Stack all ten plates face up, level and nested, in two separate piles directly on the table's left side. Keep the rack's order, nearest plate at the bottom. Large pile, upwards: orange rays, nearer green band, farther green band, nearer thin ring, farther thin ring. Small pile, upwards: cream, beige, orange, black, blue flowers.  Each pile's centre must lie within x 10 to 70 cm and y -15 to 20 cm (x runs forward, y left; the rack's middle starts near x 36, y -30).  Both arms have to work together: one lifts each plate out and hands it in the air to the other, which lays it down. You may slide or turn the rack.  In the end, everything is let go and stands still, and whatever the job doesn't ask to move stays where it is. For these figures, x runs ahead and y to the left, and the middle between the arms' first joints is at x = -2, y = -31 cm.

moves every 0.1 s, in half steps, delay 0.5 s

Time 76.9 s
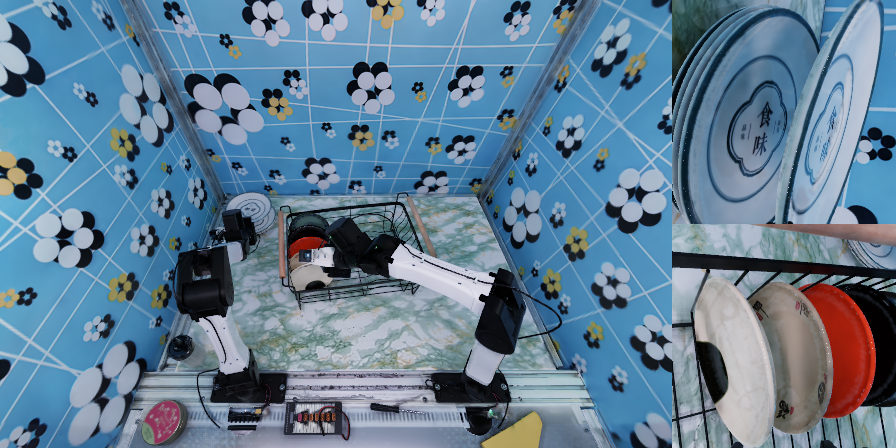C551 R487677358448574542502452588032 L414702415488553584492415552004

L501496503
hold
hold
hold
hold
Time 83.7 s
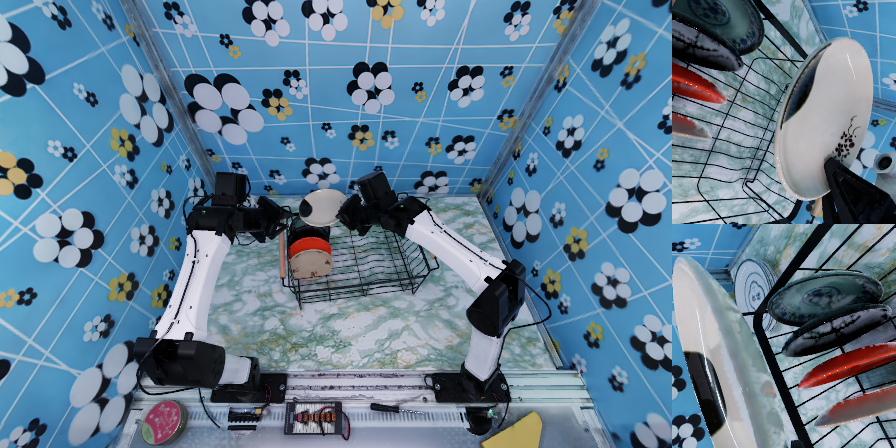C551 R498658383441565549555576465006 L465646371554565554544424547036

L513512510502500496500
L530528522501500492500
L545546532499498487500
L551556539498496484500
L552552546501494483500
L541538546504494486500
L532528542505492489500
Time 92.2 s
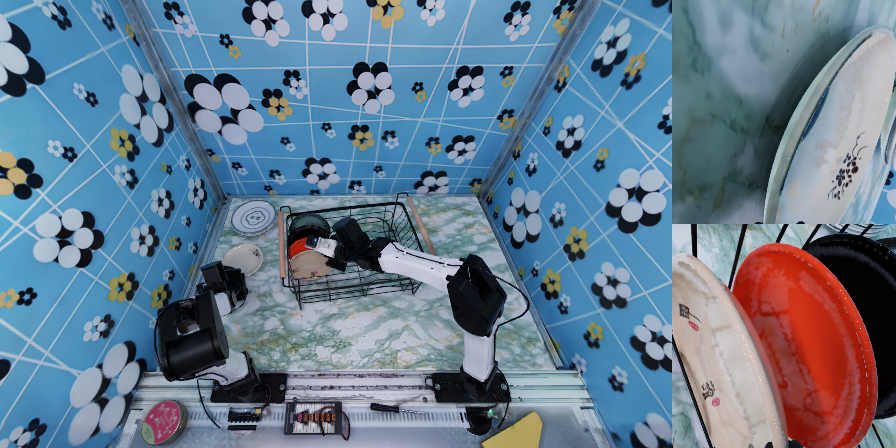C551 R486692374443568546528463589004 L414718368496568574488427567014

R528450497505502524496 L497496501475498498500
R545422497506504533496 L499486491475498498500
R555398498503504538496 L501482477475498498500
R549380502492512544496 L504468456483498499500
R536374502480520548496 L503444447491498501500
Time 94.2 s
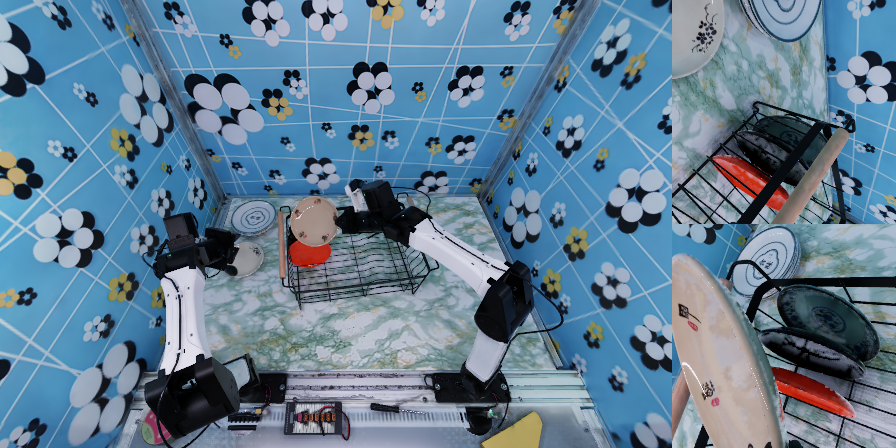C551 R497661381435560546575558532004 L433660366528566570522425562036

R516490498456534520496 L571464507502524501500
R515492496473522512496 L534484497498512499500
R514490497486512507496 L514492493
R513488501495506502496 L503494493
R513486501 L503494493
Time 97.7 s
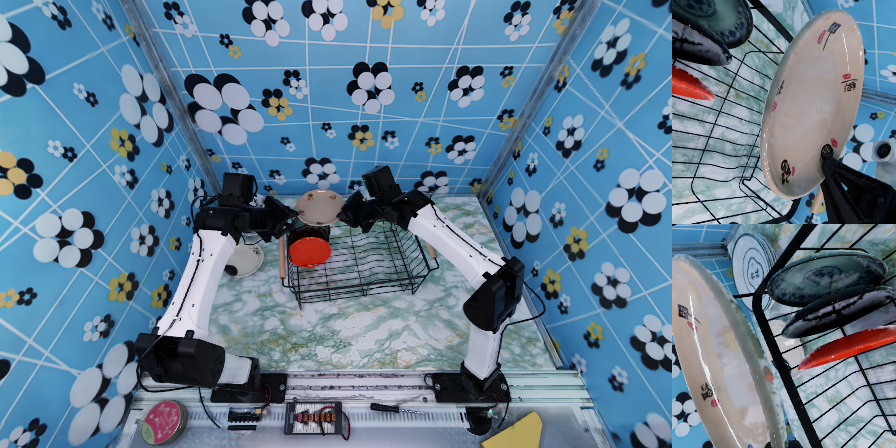C551 R499657382435565539555576466004 L472651374557564552545423545036

L495522517499492502500
L493522512497492501500
L493522510497492501464
L494522508496494500464
L495522507496494500486
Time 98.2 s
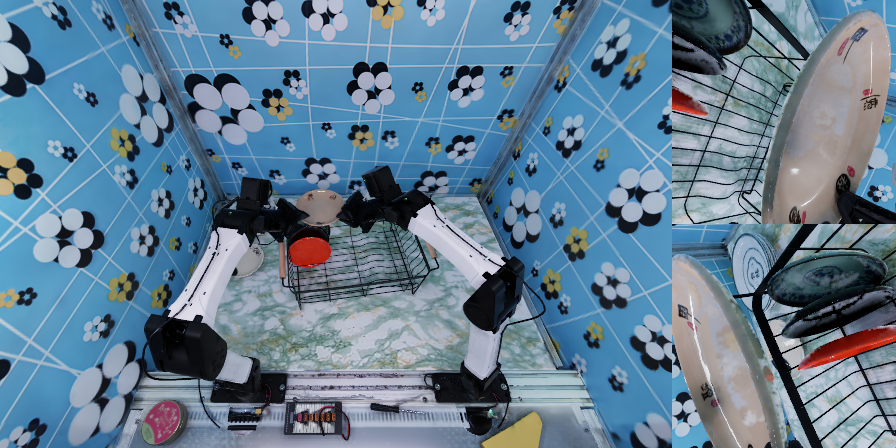C551 R499657382435565539555576466004 L475655378557563554545422543036

R501506498 L496516505
R499506497 L497514503
R499504497 L495512502
R497504497497500501534 L495510502
R497504497497500501534 L496510500
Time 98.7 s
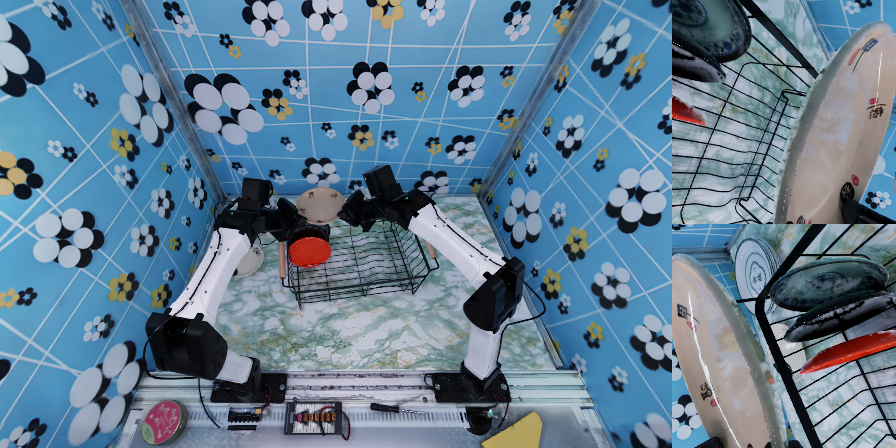C551 R499657383435565540555576466004 L475656379556562555544422544005

R499504497497500501523 L496506500
R500508496 L499490497
R502508496 L501480498505502498497
R502508496 L503480497505502498497
R510500491 L503480497505502498497
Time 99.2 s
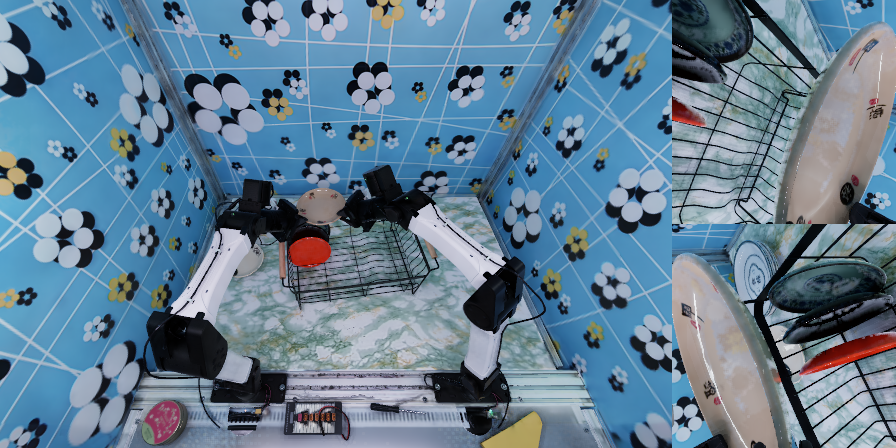C551 R499656383435564541555577466036 L474659380554564554544423546005

R520492485 L503480497505502498497
R537480475502494494495 L491482496505498498497
R550468465508490492495 L478484495505492498497
R542486468523476482500 L446488490504480500497
R527512477538464473500 L414498487503468499497
R506546485549450462500 L376512484500454500497
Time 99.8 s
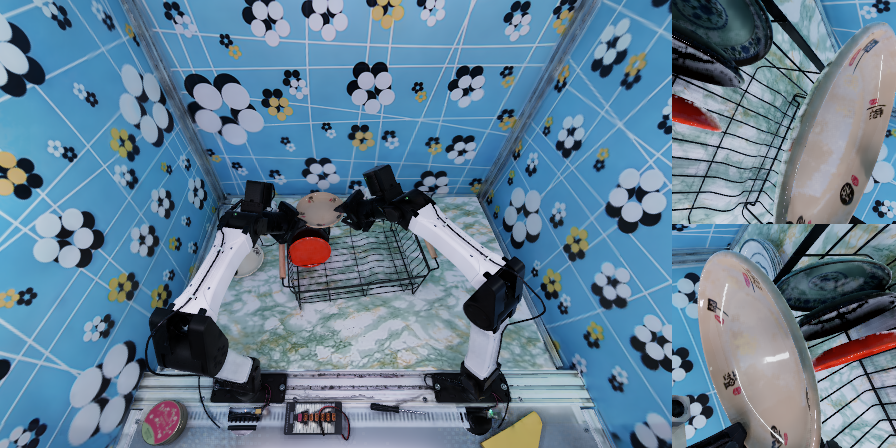C551 R499656383435564540554577466037 L474660380554565553544424548004

R493560495558444457500 L355518483497444501497
R485556500566438457500 L346518484499440502497
R481544503573436457500 L344518483499438502497
R481540505575434456500 L353530483499442502497
R482536506577434457500 L360538486499444502497
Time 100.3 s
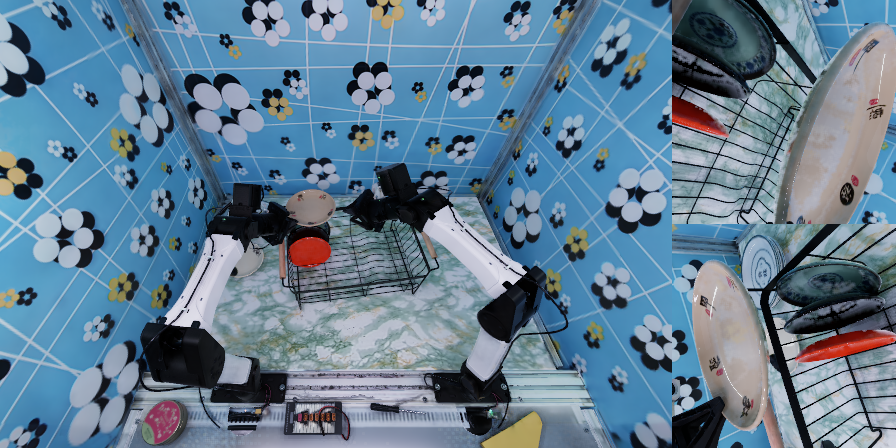C551 R506655378435565540567574488032 L460658377544564563535423553004

R482538506577434457500 L385564490499452502497
R482542506577436457500 L405582492502456501497
R482544506577436457500 L434608496504464502497
R481544505577436457500 L450618500506468502497
R482544507577434457500 L456620507508472506497
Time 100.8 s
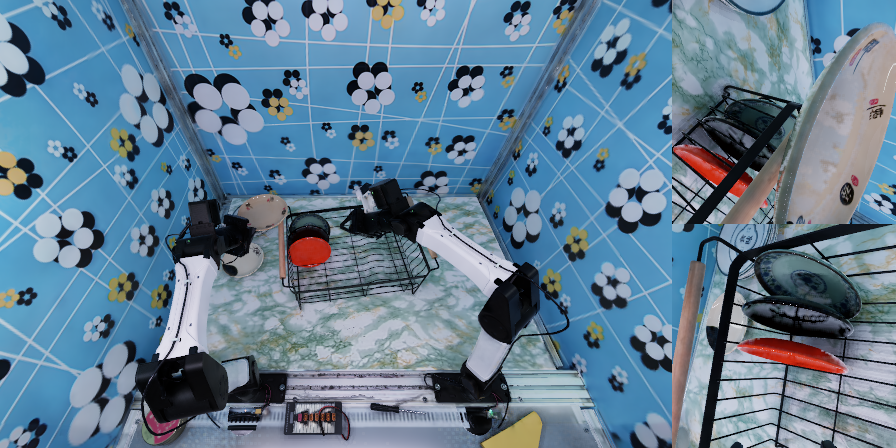C551 R503665378436566540577553536032 L432661373519565574514424563004

R480544507576434459500 L454616511512470507497
R473552512569442462500 L452602514516472509497
R467560516559448464500 L454594517516472509497
R463560519542464472500 L459564519516478509497
R468560519527478479500 L463536519516482509497
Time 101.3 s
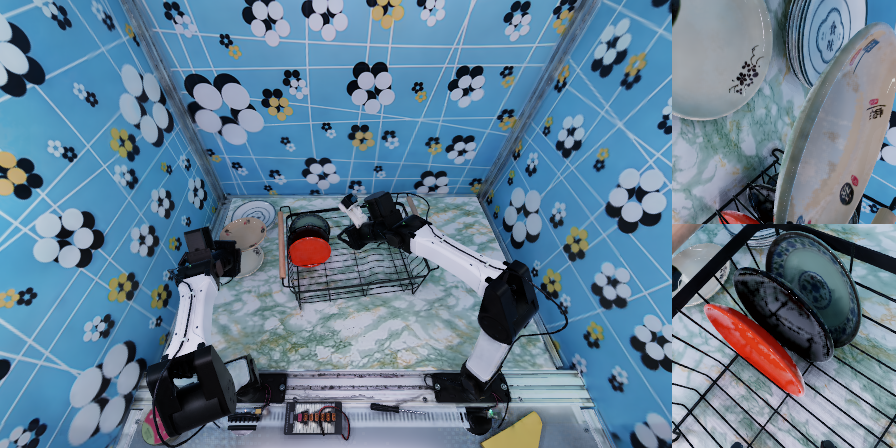C551 R501675378436564542562511578032 L421686368505569572498428570004

R479544513514488487500 L471506518514488508497
R488530508508494492500 L477496514512490507497
R493520506505496493500 L482500507507492505497
R494518504 L487508501503494503497
R495520502 L488512497501494503497
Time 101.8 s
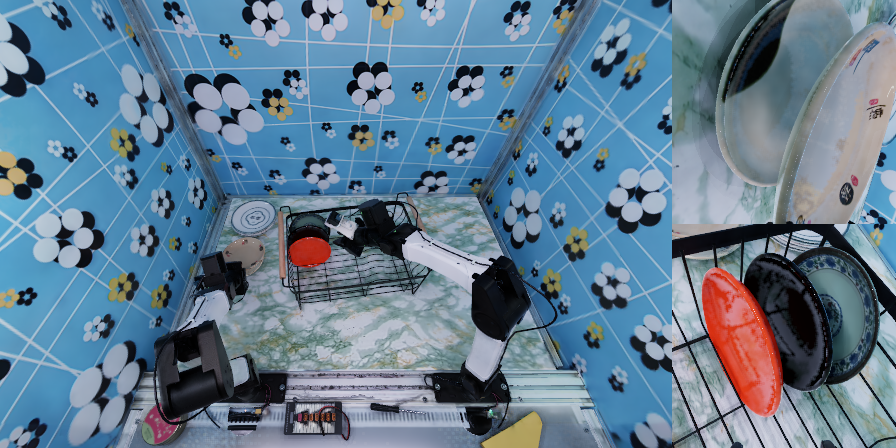C551 R496681380434561544536474590032 L417707367495569573491427568004

R495520502 L488514497499494502497
R495518502 L491512496
R496512500 L494508498
hold
R499496502
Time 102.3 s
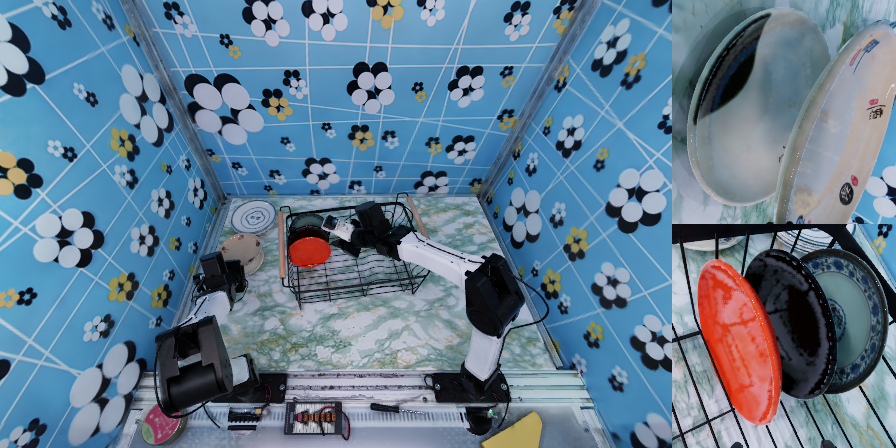C551 R495683381434561544533470590032 L415705370492564576492423563004

R499496502
R499494502
hold
hold
hold
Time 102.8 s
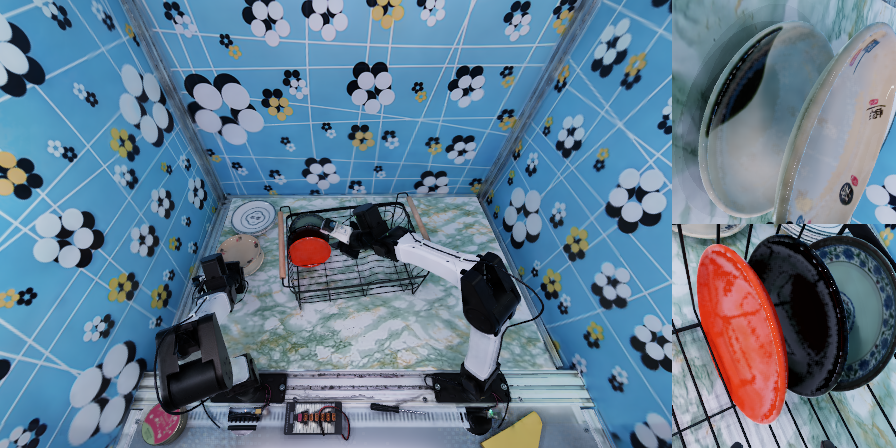C551 R495686381436563544532470590032 L414706369490564576491423564004

hold
hold
R494508504 L500510500498504499497
R486514507 L500518500498506499497
R470526515 L497536501499512497497
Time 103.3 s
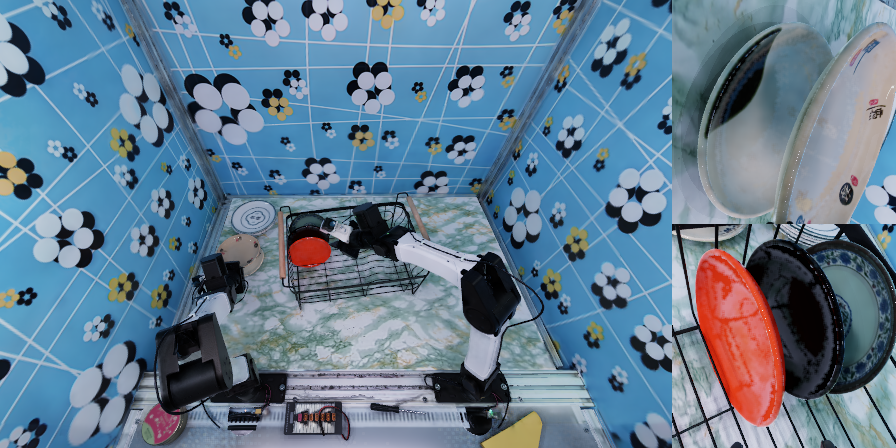C551 R495685381435562544532470590032 L414706369490564576491423564004

R459536519 L498548504501518498497
R458536521 L501544507503518499497
R465530522 L507532509506518501497
R472520519 L507508514510516502497
R475512518 L507504509508512501497
R482506512 L506500507504508500497
R488504508 L509498504503508499497
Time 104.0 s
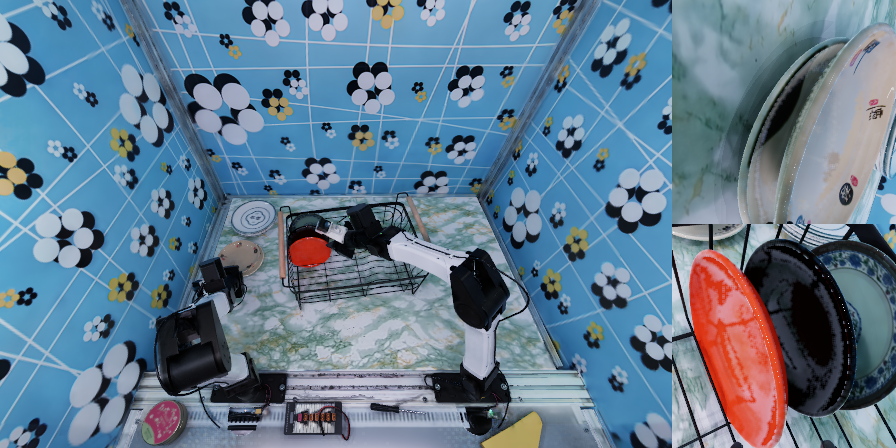C551 R489690384436563543530470590032 L412716367493568573490427568004

R494502504498504504467 L507498503502508501514
R497500503498504504467 L507498503502508501510
R497502501499502502487 L508498501502506501507
R499502497499502502495 L509506495496506498500
R499504497497500501495 L509506495497504497500
